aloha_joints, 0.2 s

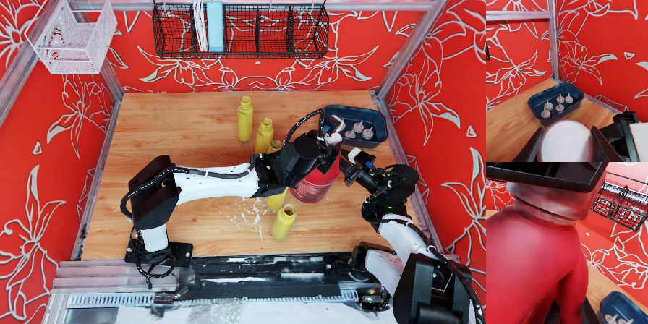R joints -9 56 13 41 -53 -23, 285 -212 211, 72 70 -2, 65 -66 37, 15. L joints -67 101 76 17 -25 -3, 270 -169 300, 73 -67 -12, -68 -74 0, 47. Camera -165 44 871, 51 3 -86, 8 -100 1
[-1.161, 1.768, 1.333, 0.294, -0.428, -0.060, 0.49, -0.150, 0.985, 0.233, 0.724, -0.928, -0.406, 0.16]

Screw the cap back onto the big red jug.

[-1.069, 1.729, 1.262, 0.279, -0.096, 0.003, 0.45, -0.152, 0.987, 0.235, 0.725, -0.943, -0.406, 0.00]
